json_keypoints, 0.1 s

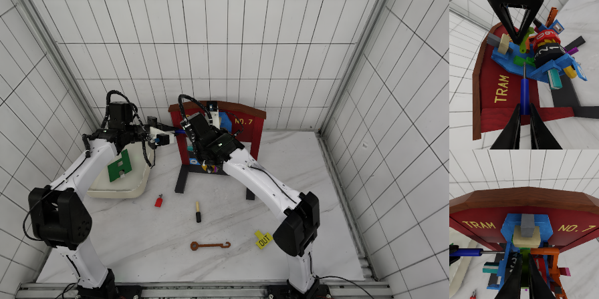R 438 -30 313, 87 -7 -48, -8 -100 0, 7. L 465 109 287, 39 -85 -34, -55 7 -83, 13. Camera -120 -62 880, 64 0 -76, 0 -100 0
{"right": {"points": [332.9, -21.3, 370.5, 438.9, -16.2, 312.7, 436.7, -43.3, 312.7]}, "left": {"points": [417.2, 211.2, 327.7, 455.3, 109.8, 273.4, 473.7, 107.4, 300.9]}}

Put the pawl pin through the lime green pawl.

{"right": {"points": [332.8, -21.6, 370.5, 438.6, -19.9, 313.0, 437.0, -39.8, 313.0]}, "left": {"points": [424.3, 201.0, 314.9, 465.3, 98.6, 266.7, 476.3, 97.1, 283.4]}}
